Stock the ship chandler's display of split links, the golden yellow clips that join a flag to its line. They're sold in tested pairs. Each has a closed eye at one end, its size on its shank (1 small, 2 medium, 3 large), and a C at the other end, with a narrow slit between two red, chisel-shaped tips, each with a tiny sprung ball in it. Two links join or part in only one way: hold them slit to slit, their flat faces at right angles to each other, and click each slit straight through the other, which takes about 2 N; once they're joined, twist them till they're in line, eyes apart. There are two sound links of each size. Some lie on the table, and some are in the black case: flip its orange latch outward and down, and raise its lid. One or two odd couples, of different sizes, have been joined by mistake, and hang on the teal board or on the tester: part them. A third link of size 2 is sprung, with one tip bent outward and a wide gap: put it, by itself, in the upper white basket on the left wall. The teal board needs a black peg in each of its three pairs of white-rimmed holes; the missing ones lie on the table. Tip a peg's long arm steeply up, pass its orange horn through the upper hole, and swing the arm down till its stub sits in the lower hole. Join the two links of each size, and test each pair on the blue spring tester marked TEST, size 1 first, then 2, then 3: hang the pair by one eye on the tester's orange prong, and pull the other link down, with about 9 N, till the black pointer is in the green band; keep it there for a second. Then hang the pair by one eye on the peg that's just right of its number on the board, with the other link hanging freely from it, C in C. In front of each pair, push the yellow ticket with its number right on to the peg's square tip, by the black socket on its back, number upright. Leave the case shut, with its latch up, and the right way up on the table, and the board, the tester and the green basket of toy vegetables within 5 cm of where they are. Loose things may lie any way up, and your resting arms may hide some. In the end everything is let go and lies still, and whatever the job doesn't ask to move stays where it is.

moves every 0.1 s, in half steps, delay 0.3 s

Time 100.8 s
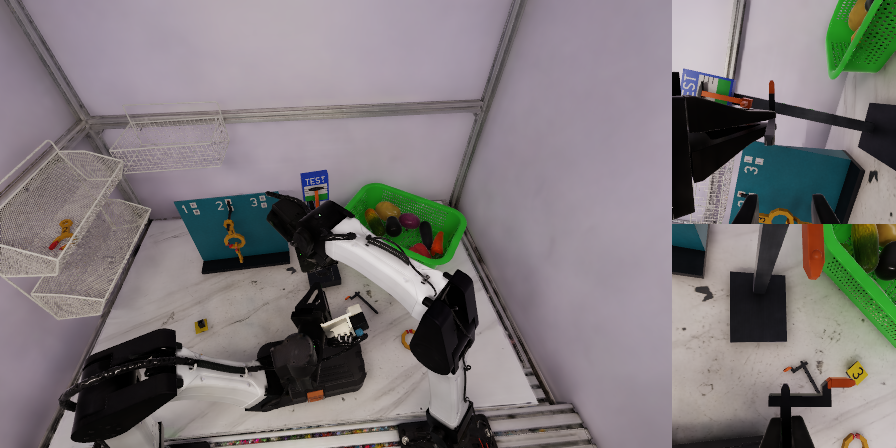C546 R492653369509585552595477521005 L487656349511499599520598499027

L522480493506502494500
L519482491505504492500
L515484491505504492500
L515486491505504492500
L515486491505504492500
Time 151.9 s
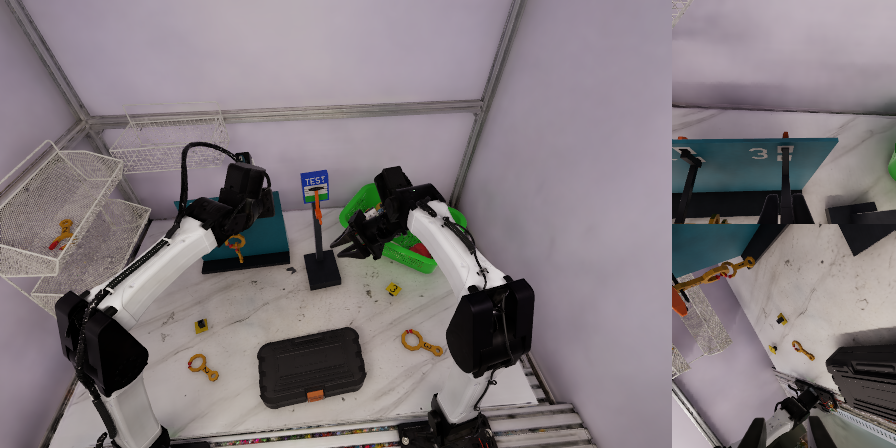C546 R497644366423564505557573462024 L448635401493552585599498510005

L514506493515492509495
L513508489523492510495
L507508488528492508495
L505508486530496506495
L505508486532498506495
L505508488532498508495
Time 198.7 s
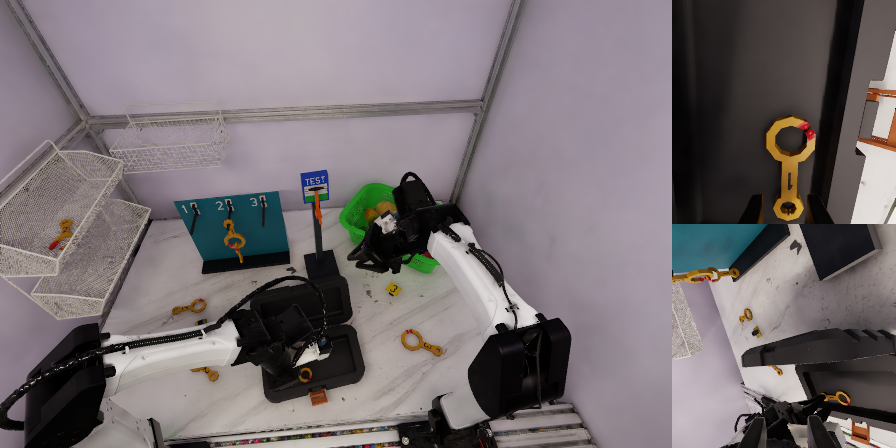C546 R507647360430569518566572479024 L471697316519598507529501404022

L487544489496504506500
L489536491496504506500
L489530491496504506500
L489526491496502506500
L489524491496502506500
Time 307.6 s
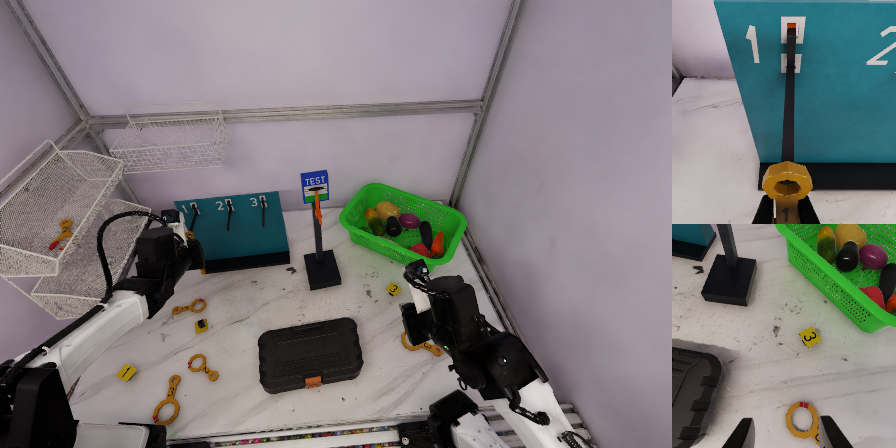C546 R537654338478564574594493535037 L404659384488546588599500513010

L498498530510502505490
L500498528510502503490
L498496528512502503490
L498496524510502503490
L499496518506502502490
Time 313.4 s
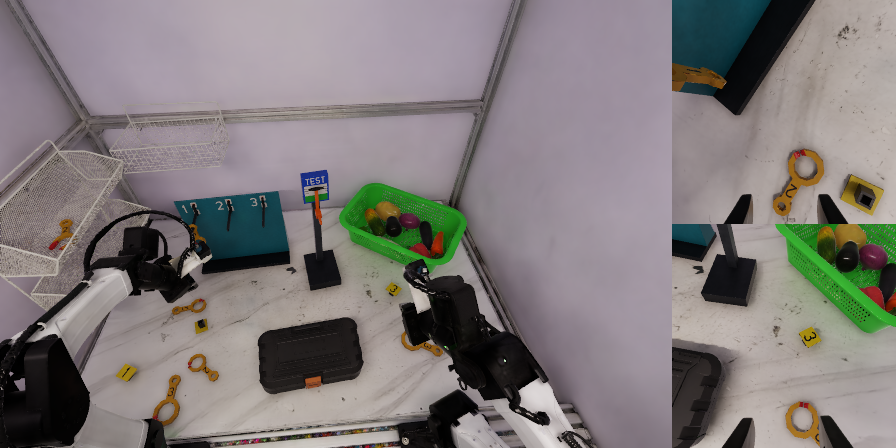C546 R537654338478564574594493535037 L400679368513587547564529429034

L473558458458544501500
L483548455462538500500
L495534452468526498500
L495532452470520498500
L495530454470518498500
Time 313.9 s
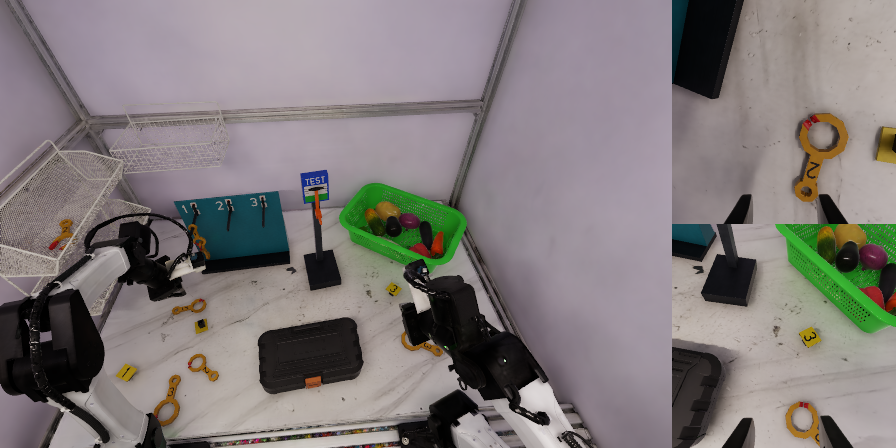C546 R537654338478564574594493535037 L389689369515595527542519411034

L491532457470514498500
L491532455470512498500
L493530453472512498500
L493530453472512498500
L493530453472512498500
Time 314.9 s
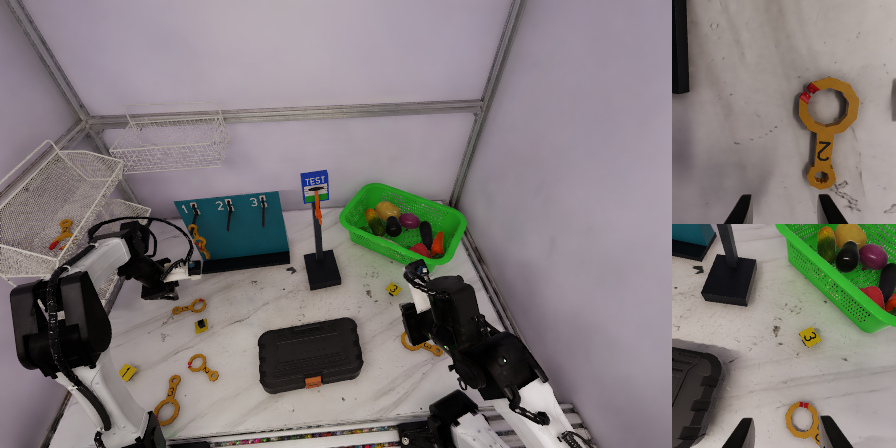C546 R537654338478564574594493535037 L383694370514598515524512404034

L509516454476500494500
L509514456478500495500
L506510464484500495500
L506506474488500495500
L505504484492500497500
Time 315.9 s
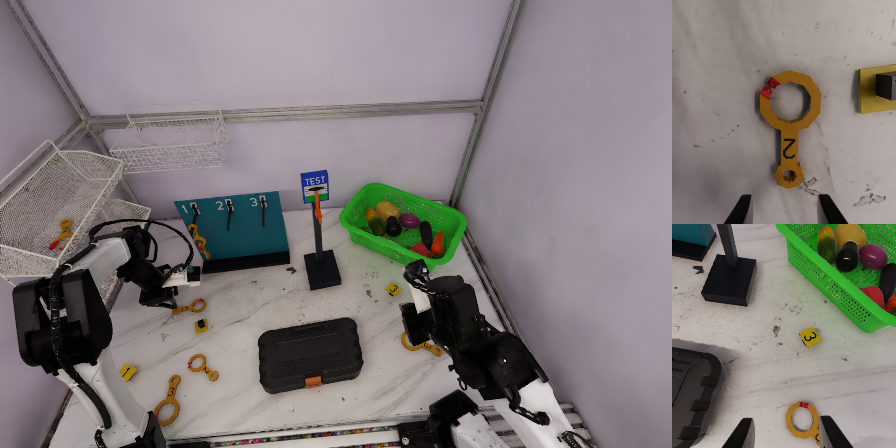C546 R537654338478564574594493535037 L384696364516599505524501403034

L512518503
L518530503
L520538501500502500500
L518540503
L513536509
L507530509
L507524509
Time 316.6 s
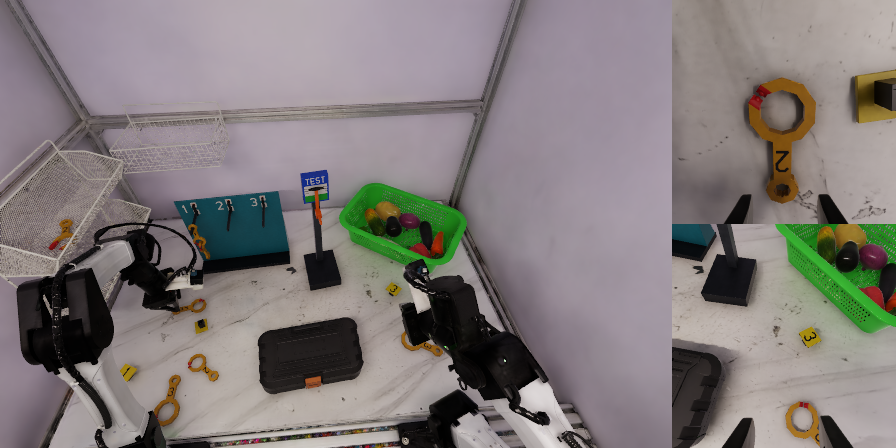C546 R537654338478564574594493535037 L386700363516599503523499403034

L506522506
L506522506
L506526504
L506526504
L506520504
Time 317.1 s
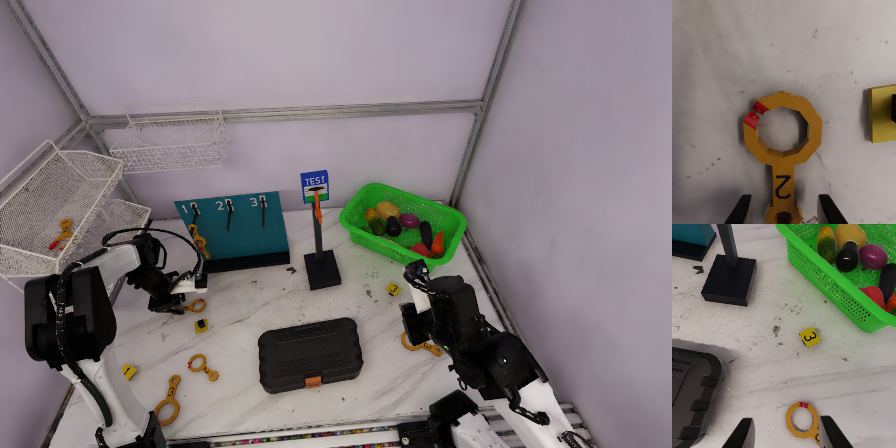C546 R537654338478564574594493535037 L387704364516599504522500402034

L506512504
L504508504
L504506502
L504506500
L506506500
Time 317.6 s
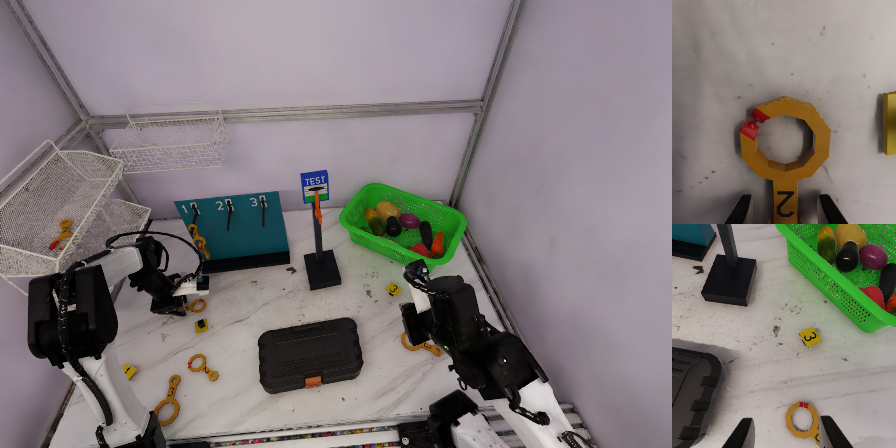C546 R537654338478564574594493535037 L387707364516599504522500403034

L504506500
L502502502
hold
hold
L502502502502500500466
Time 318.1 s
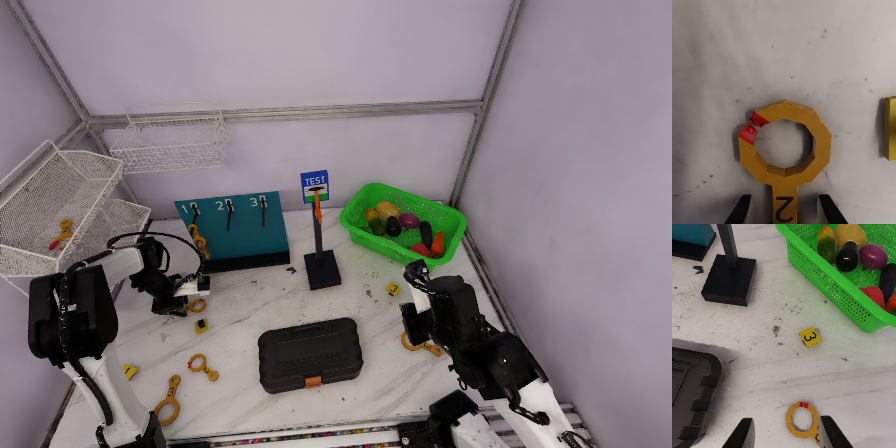C546 R537654338478564574594493535037 L387707364516599504523500403034

L502502502502500500466
L502502498500500500486
L502502498500500500488
L502502496500500500488
L502502496500500500488
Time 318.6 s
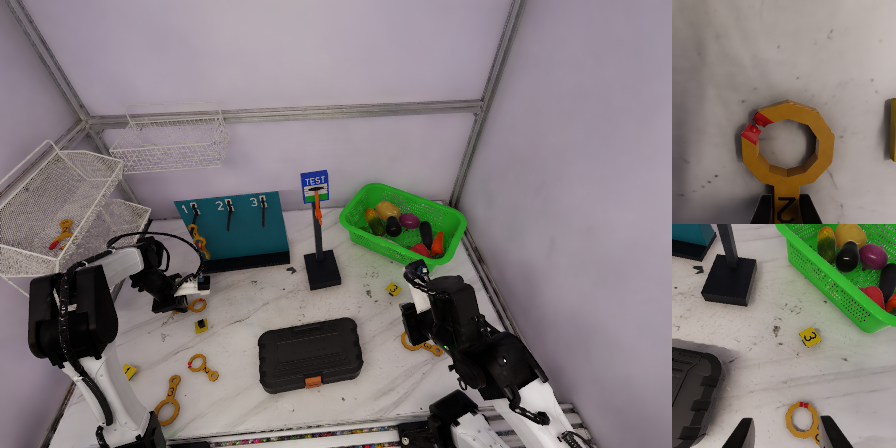C546 R537654338478564574594493535037 L387707365516599505523501403012

L507470490498500498490
L511438485498498496490
L532410466499494490490
L551384455503492486490
L573388463511500483490
L589412462511508481490
L586444466507512480490
L588458474507518480490
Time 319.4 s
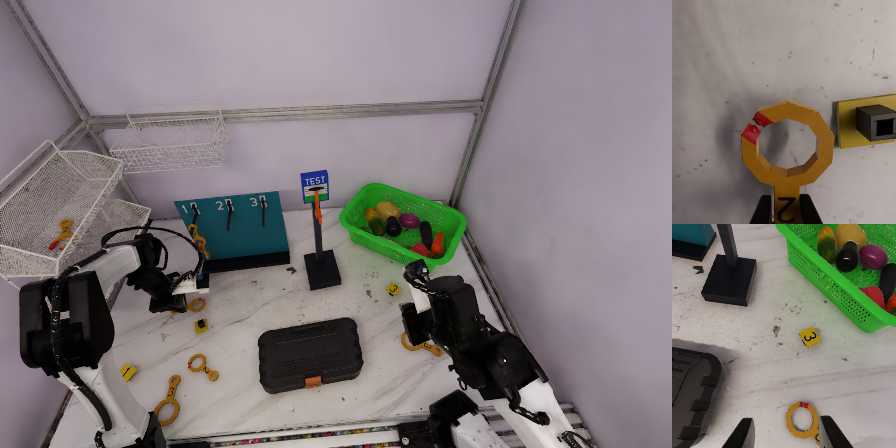C546 R537654338478564574594493535037 L391698360518598504524500403012

L587458484513522481490
L589454488517524481490
L591462492517528485490
L588470498519530489490
L560508504510528503490
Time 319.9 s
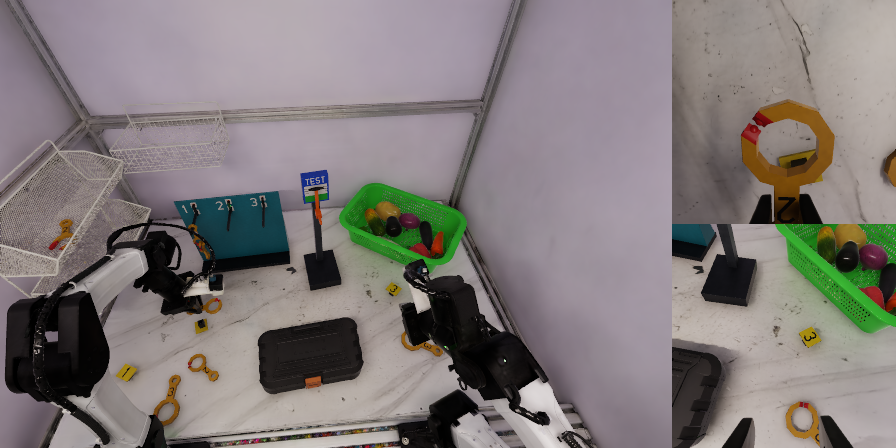C546 R537654338478564574594493535037 L407691355526596505513502401012

L532536508501524514490
L505534514501516514490
L491544515499512516490
L487538515501510514490
L491538513501510514490
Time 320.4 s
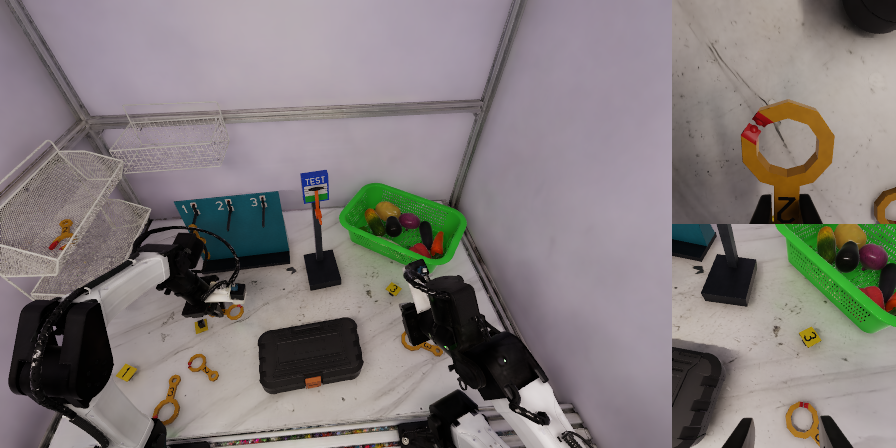C546 R537654338478564574594493535037 L421693353527596502496503400012

L493536510501508512490
L493526510501508510490
L493518510504506506490
L495514510504504502490
L497516508
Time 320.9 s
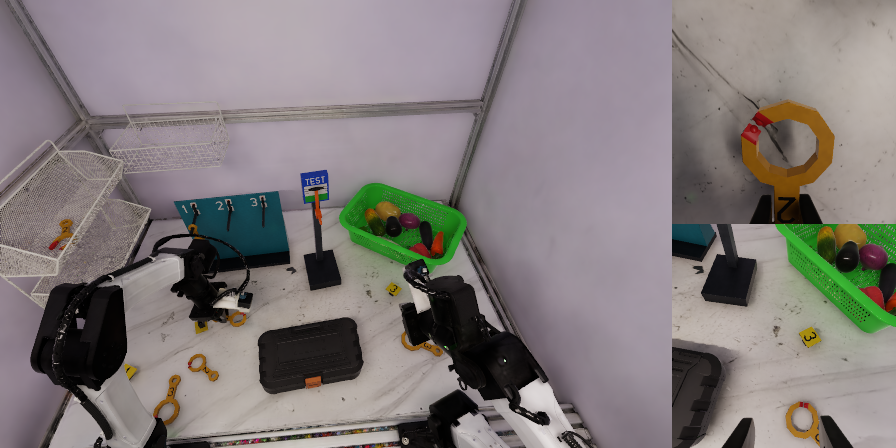C546 R537654338478564574594493535037 L420701354519598498491499400012

L498516506
L497516508
L497516508
L497510510
L497504508
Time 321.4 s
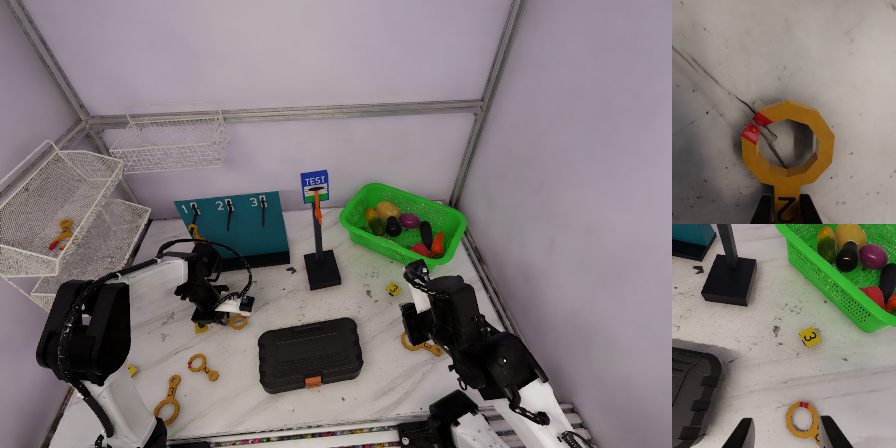C546 R537654338478564574594493535037 L420705354517598498490499400012

L497498508
L498496506
L498496506
L498496504
L498496504
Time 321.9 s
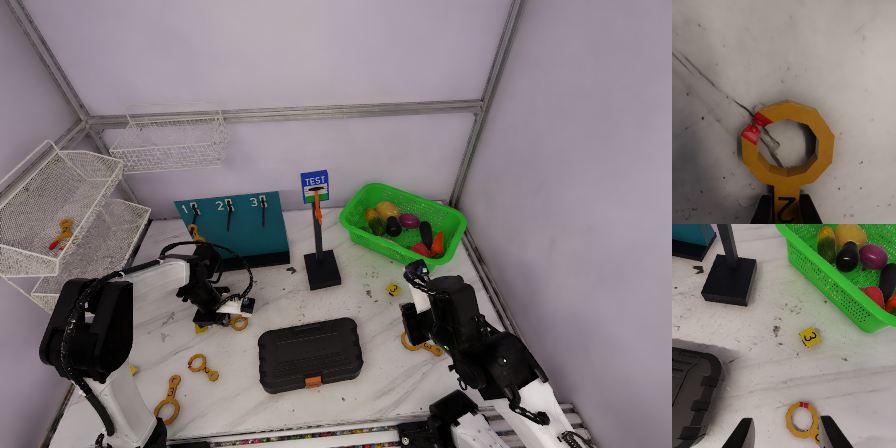C546 R537654338478564574594493535037 L420707354517598498490500400012

L498496504
L498496504
L498496504
L500496504
L500496504
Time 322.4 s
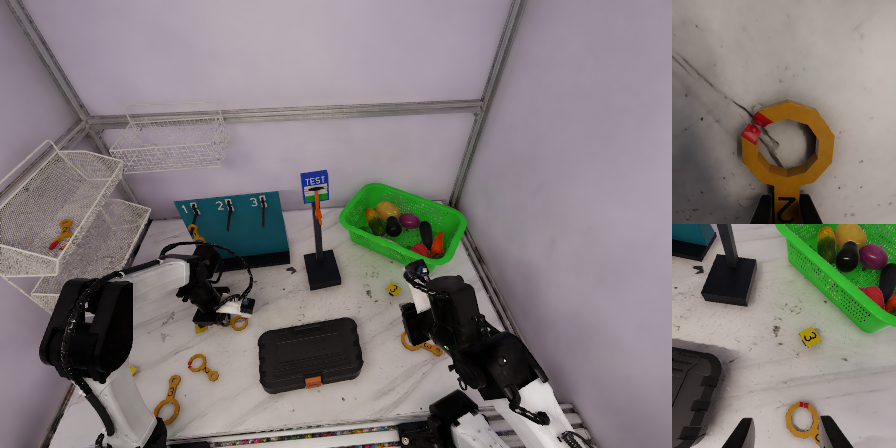C546 R537654338478564574594493535037 L420707354517599498489500401012

L500496504
L500498504
L502498504
L502498504
L500496504
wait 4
L500500498500500502523
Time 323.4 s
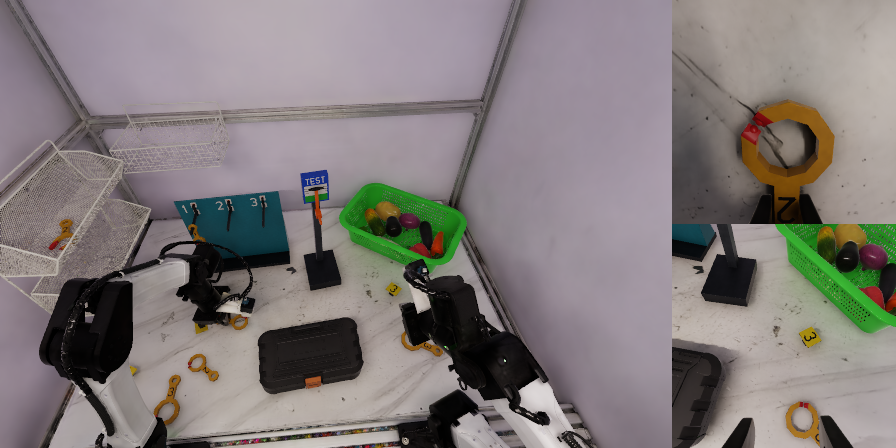C546 R537654338478564574594493535037 L420707355517599499488501401012

L500500498500500502523
L500500498500500500519
hold
hold
hold
L498470498500498500500
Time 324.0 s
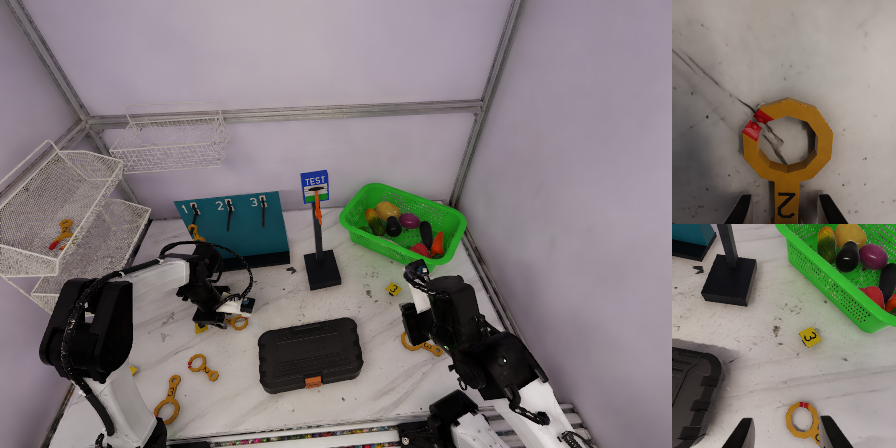C546 R537654338478564574594493535037 L420707355517599499488501401034

L494440498502494498500
L494440500502494498500
L489434489506482498500
L483438477504470496500
L476440462504458496500
L475444454506450494500
R470508494496494500500 L477456454504452494500
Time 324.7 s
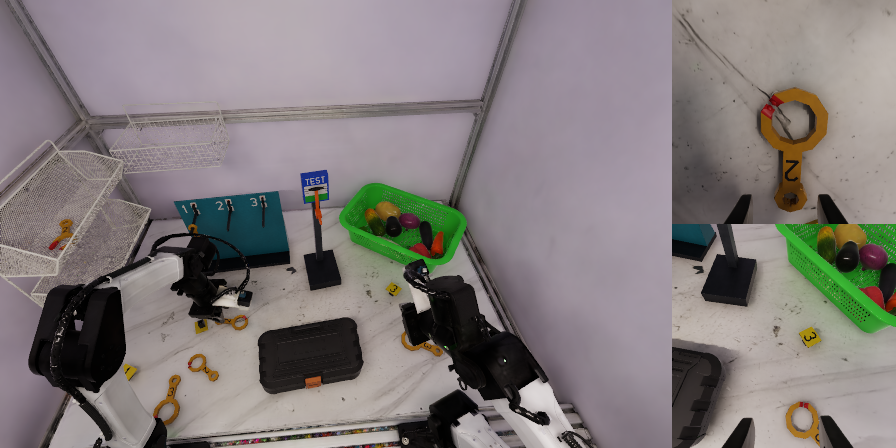C546 R537654338478564574594493535037 L419698356517599503492504400034

R443516490492488499500 L481466461502456494500
R423524487488486499500 L482472471502460494500
R450520497490500497500 L487484477500470496500
R454514501494504500500 L486482475500468496500
R448506503496504502500 L484480475502466494500
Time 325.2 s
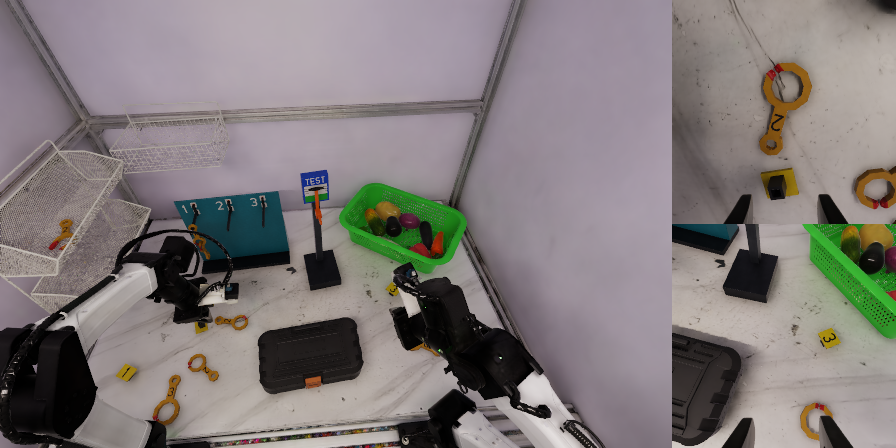C546 R529655335471566569589494544037 L415687349517598514517511402034

R430506497496498504500 L480474471504462494500
R450498503 L485480479504472496500
R447494507500504504500 L487482479502472496500
R439494506498502504500 L483484479502470496500
R422496501496496504500 L480478475504464494500
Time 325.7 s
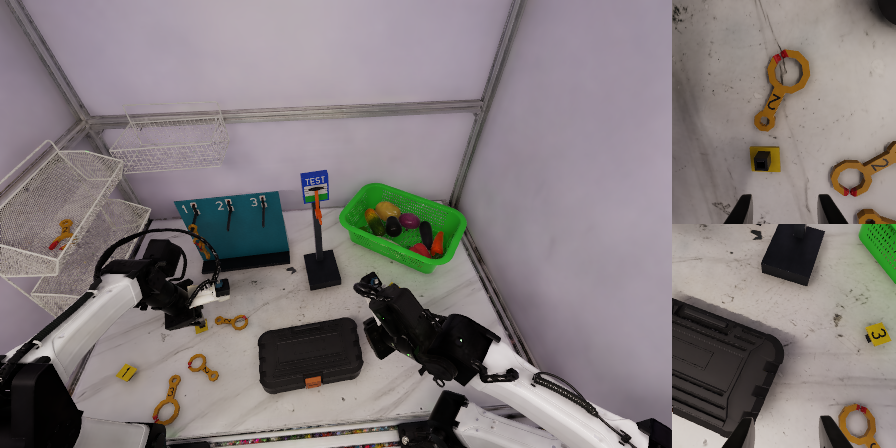C546 R516662332468574559585495553037 L412681344517597520534513407034

R442498504 L483482481504472496500
R442500502498498502500 L483482481504472496500
R436498498498496504500 L481484481504470496500
R418500497496492502500 L477478476504464494500
R438500500 L483482481504472496500
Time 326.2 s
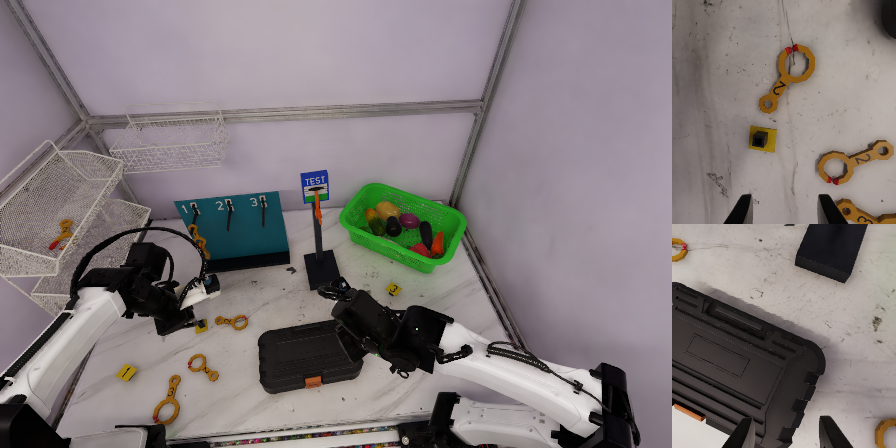C546 R503666330467579552582496557037 L411675341516595526549516414034

R436502498496494502500 L483482481504470496500
R430502493496492502500 L483482481504470494500
R412506490492488499500 L479476481506464494500
R432506492494492500500 L481482485506472494500
R434506492494492500500 L483482485506472494500
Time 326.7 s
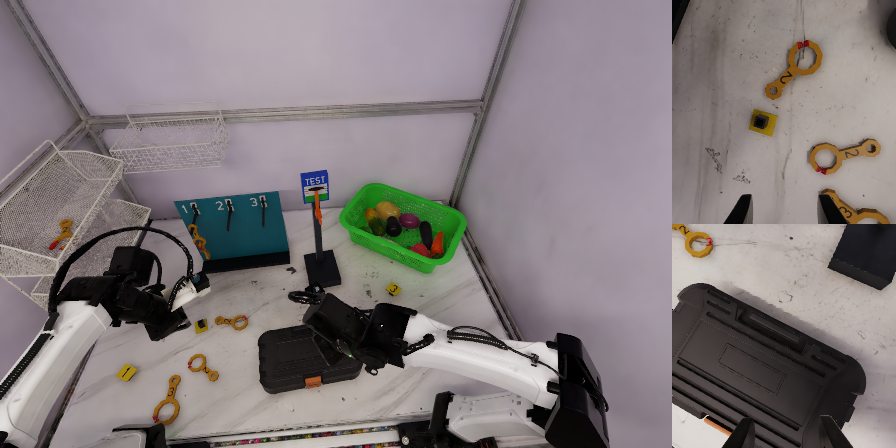C546 R491670329466582547578496562037 L408670337514594532562517423034

R431506489494492500500 L481480485506470494500
R415510488492488497500 L479474483509466493500
R435510490492492497500 L483480487506472494500
R437510490492490495500 L483476489508470495500
R433510488494490494500 L483472489508470495500
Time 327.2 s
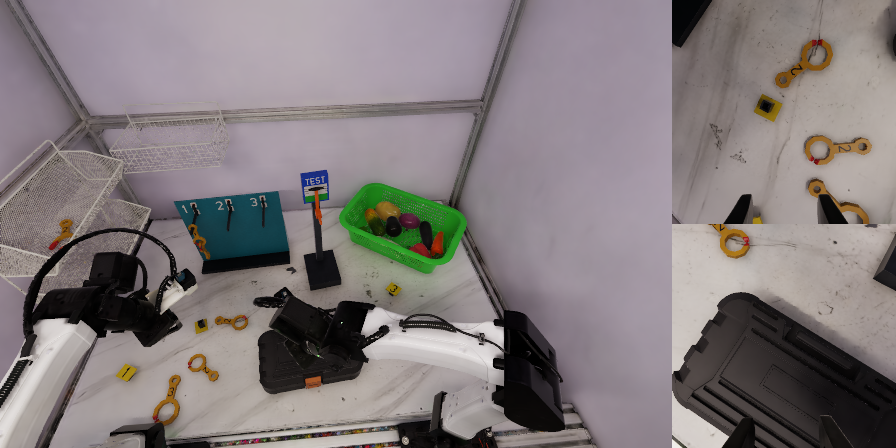C546 R477673327465585540573497568037 L406665332512592538574517435034

R419516485493486491500 L477464488512466493500
R445518484493490491500 L480468495512472495500
R449520483493488488500 L480464495512472495500
R445518482493486486500 L482462495512470495500
R425520481493484486500 L477456490514466493500
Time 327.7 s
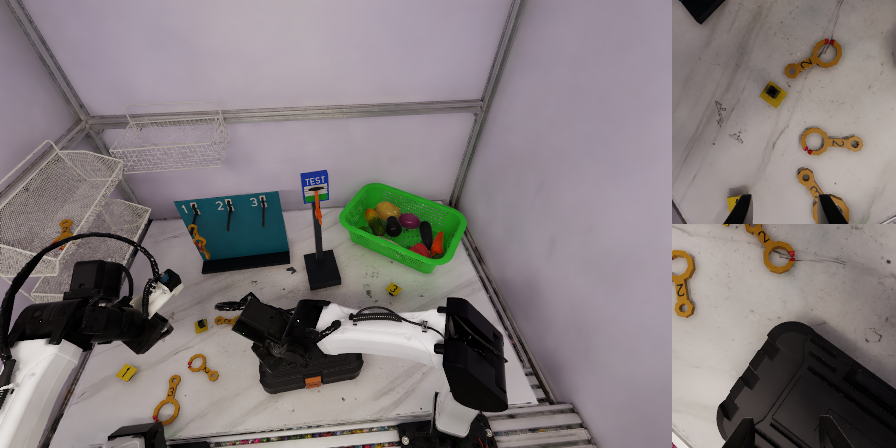C546 R461676325464587534568499573037 L403661328508590543585516449034

R451522483495486486500 L480462495514472495500
R457530483495488484500 L480464495514472495500
R455530483495488484500 L480464495512472495500
R433532484493486484500 L476458492514466493500
R457530483495488486500 L480464497512474495500
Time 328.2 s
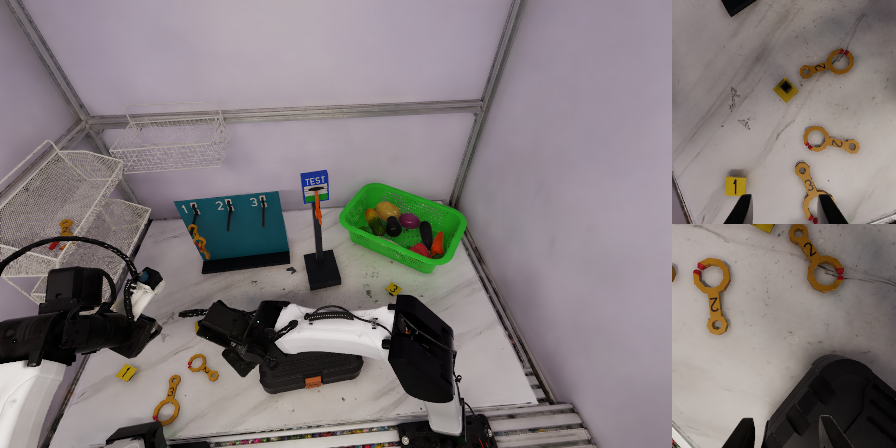C546 R447680323466590529563499578037 L401656324505587549592515464034

R463538484493490486500 L480464495514474495500
R463542486493492486500 L480460493514472493500
R441544488491492487500 L477454490518468493500
R461542487493494488500 L482462497516474495500
R467546484491494485500 L484464497516476493500
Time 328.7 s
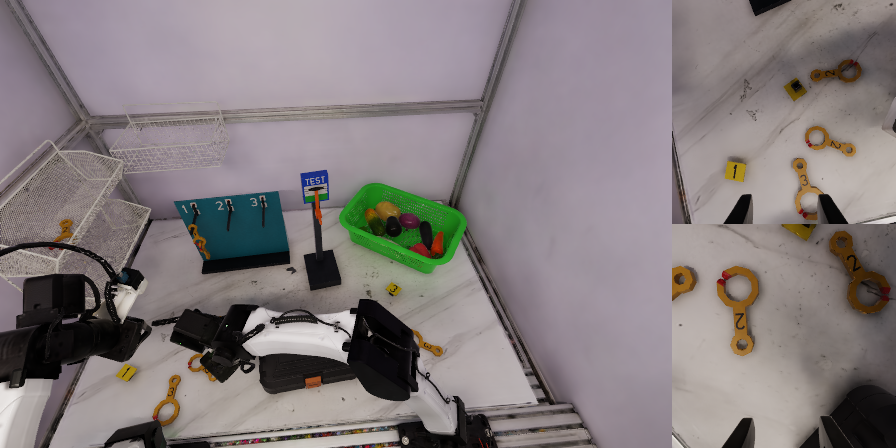C546 R434685322468592524558499581037 L399651321500585553597513479034

R473540484493494486500 L484464497514476493500
R461536487493494489500 L482460497516476493500
R473540486493494488500 L486460497516480495500
R487540485493496486500 L490466499514484495500
R501530486495496486500 L490468501514484495500
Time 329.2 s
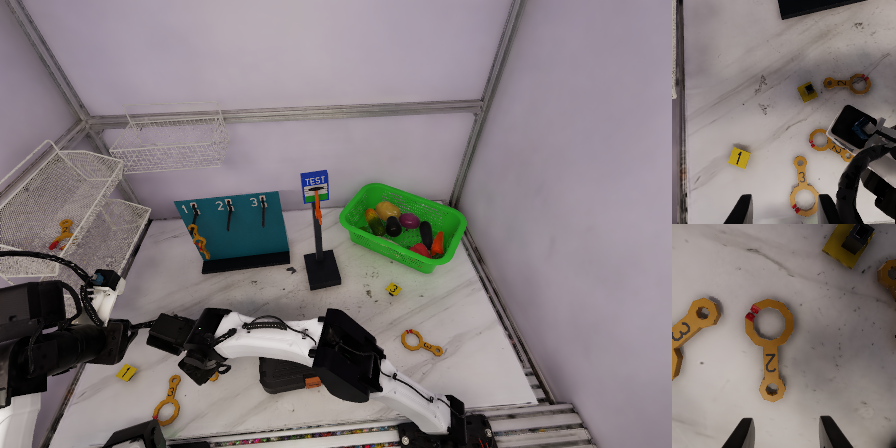C546 R421691321468593520556501583037 L396646317494582557599510496034

R513520487495496488500 L490468501516484495500
R517512489497498488500 L490466501516484495500
R517510491497498490500 L490466501516486495500
R514508493499498490500 L492466503516488495500
R514512493499498490500 L492468503516488497500
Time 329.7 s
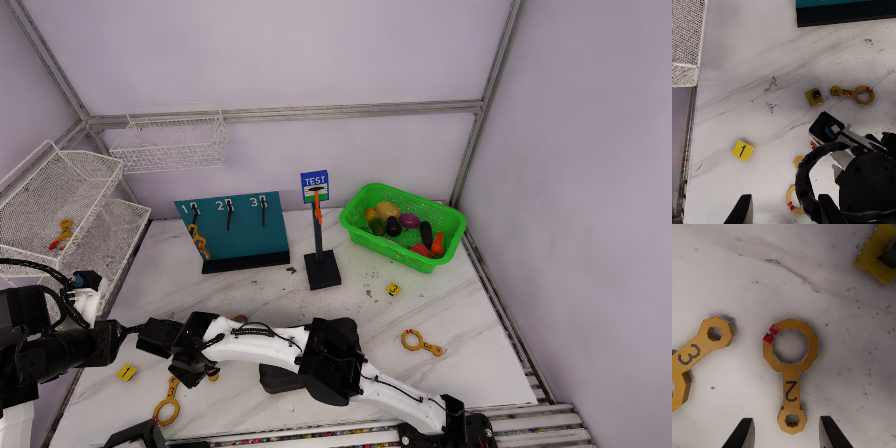C546 R416696320470594517555502583037 L394642314490579560599507507034

R512512495499498492500 L494468504516490497500
R508510495 L494472506514492499500
R504506496 L493476510512496499500
R502504498 L497480512510500501500
L497482514510500501500
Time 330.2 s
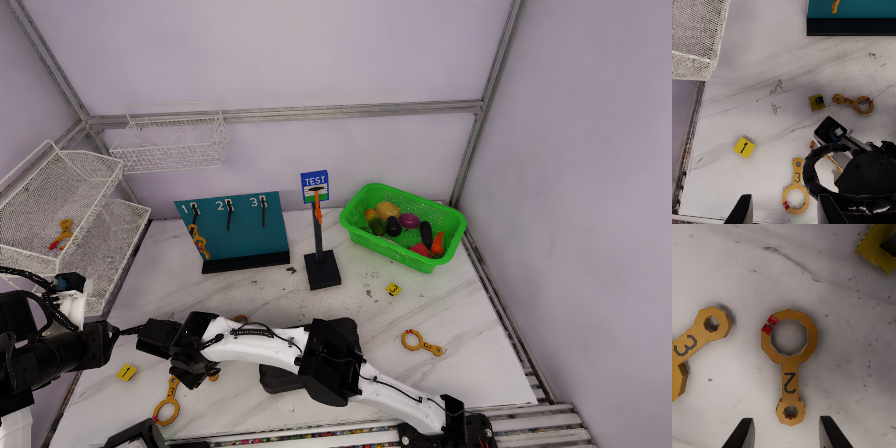C546 R418696320473595516555501584037 L393639313487577562599504516034

L497482514510502503500
L497482516510502503500
L497484514510500503500
L495486514508500503500
L495490512506500502500
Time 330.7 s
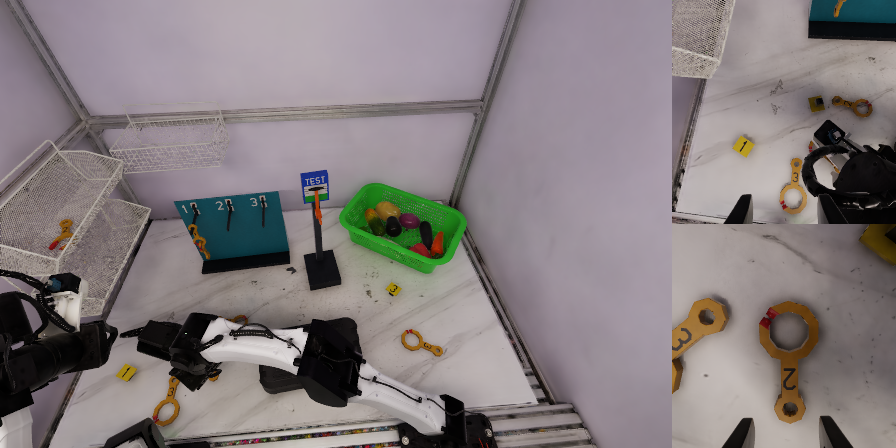C546 R419697319474595516554500584037 L393638312487577563598502518034

L495492508
L498496504
hold
hold
hold
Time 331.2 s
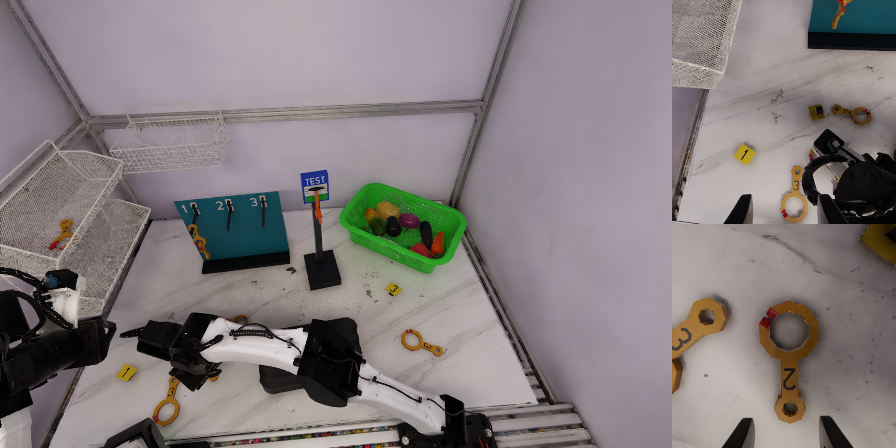C546 R419697319474595516554500584037 L393636314487574566598503517034

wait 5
R493514512
R491526517
R489532521
R495542520
R497538516
R499532518
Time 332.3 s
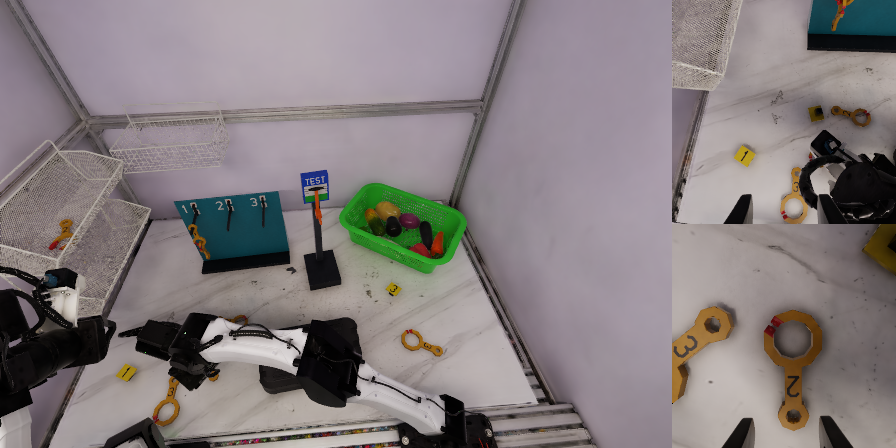C546 R417698319473595516554501584037 L393636314487574566598502517034

R501526518
R505528516
R507534514
R511540513
R513544511498502494500
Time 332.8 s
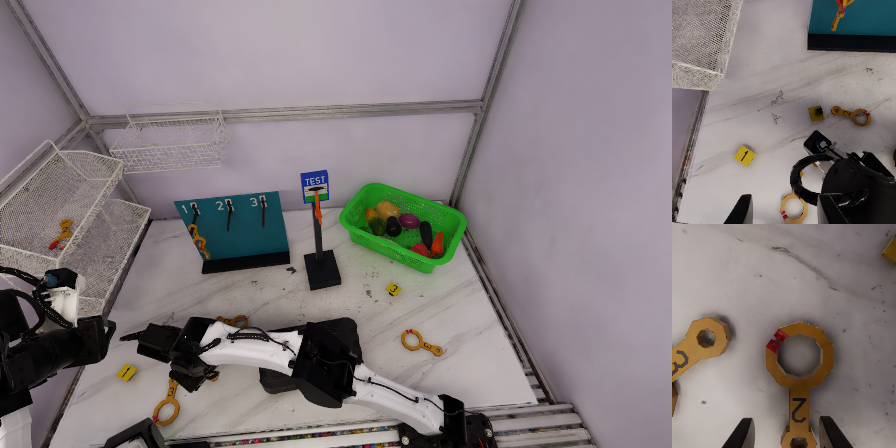C546 R415702320472595516553501585037 L393636314487574566598502517034

R515540511498502494500
R513532511500502494500
R513524513500502494500
R513520513500504494500
R515520513500504494500
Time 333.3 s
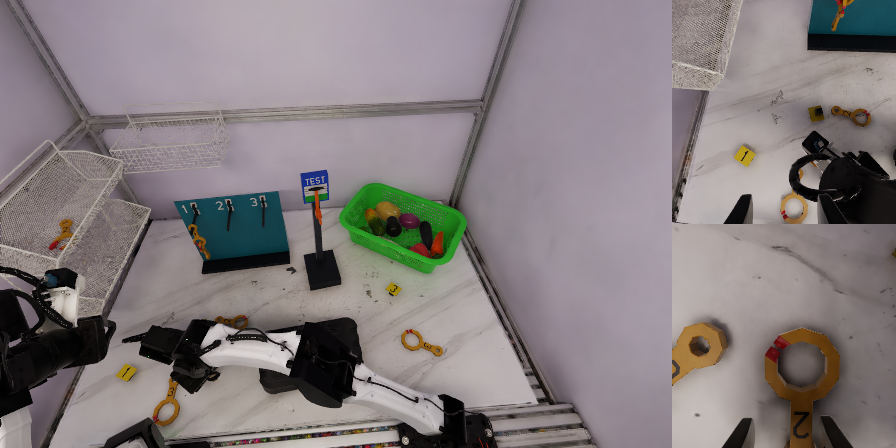C546 R414705320471594516553502585037 L393636314487574566598502517034

R515520513500504494500
R513520511500504494500
R511514509
R508508505
R506508502
R504504500
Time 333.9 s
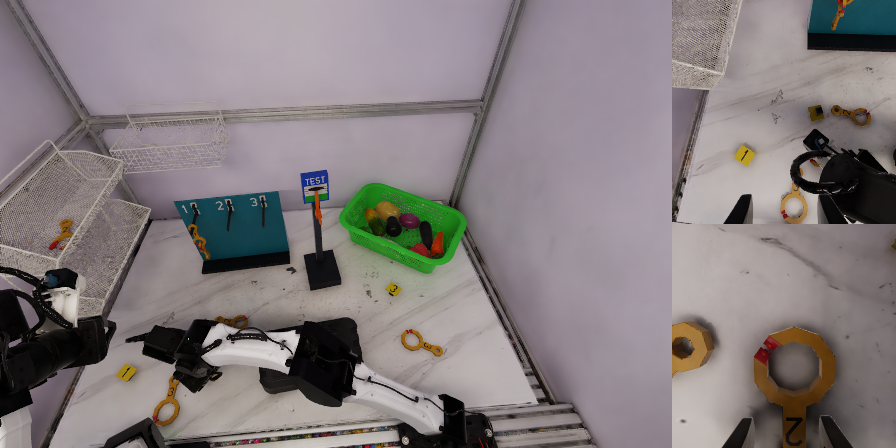C546 R415706321472595516553501585037 L393636314487574565598502517034

hold
hold
R502502500500500500463
R502502500500500500463
R504502500500500498483
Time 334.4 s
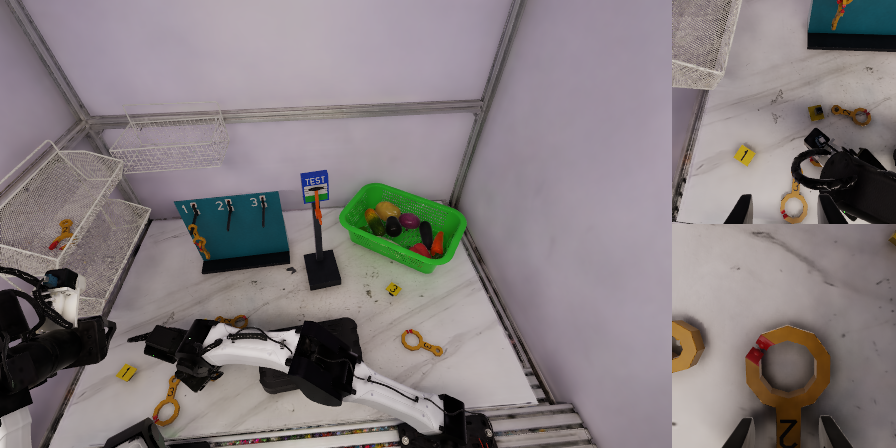C546 R416707321473595516554501584037 L393636314487574565598502517034

R506502500500500498489
R506502500500500498489
R506502500500500498489
R512472501 L511518511497494488500
R518444501 L523536522492486475500
R520438503 L521540523490484475500
R540418507498498502490 L510546527488474475500
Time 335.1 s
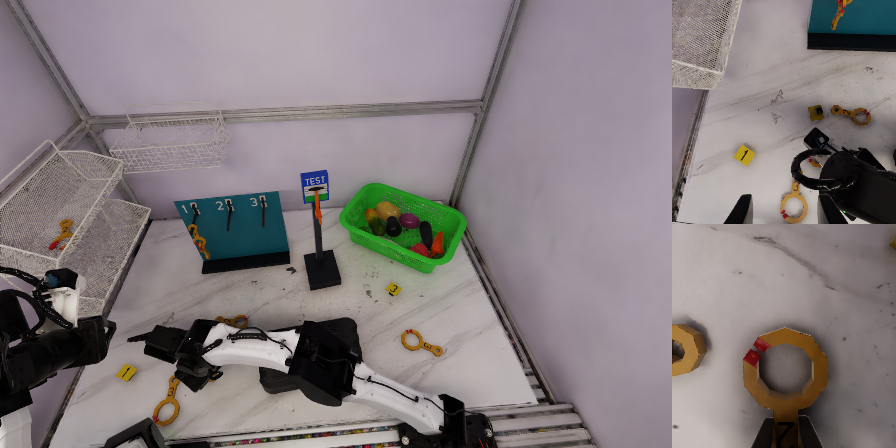C546 R415707321472595516554501584012 L393636314487574565598502517034

R557400512 L502544530490468475500
R567386512499498508490 L508546533490468475500
R557374516499496516490 L510546533490468475500
R549376511499494522490 L512546533489468477500
R550384509499492522490 L512544531489466477500
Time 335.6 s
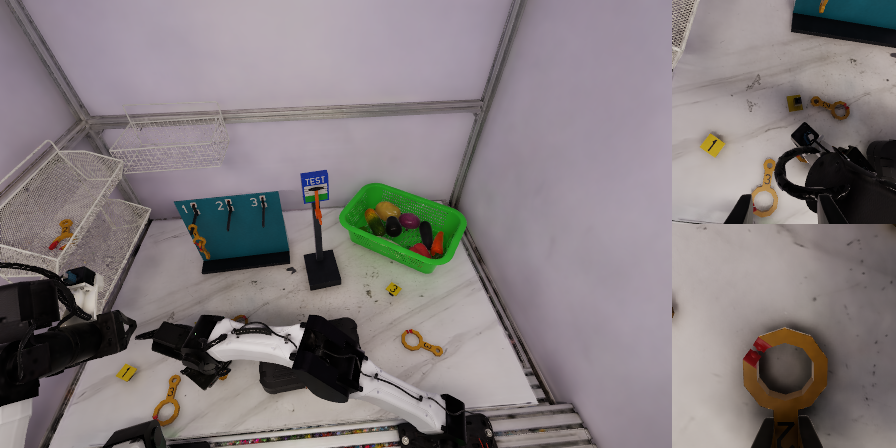C546 R424705323479596515554499584012 L399643318497580559597488522034

R528408504499492520490 L505534522493472484500
R534418502501498518490 L506536524491472483500
R544428499501502518490 L510540527489472483500
R564432498501504516490 L516548529487472481500
R566434500503514520490 L518552529485470483500
